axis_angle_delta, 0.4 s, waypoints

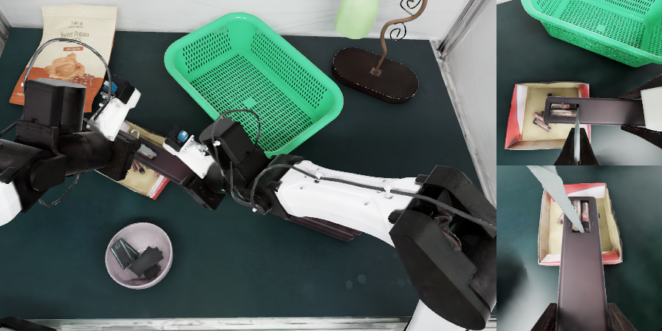R 313 77 77, 36 60 -71, 86 -52 0, 47. L 334 174 158, 56 -38 -74, -50 -86 7, 4. Camera -7 6 728, 47 -5 -88, -1 -100 5

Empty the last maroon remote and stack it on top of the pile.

right position: -0.1 0.3 0.2; rotation: 0.30 -0.31 0.90 1.0; gripper: 0.1
left position: 1.1 0.0 0.7; rotation: -0.21 -0.93 0.30 3.0; gripper: 0.0
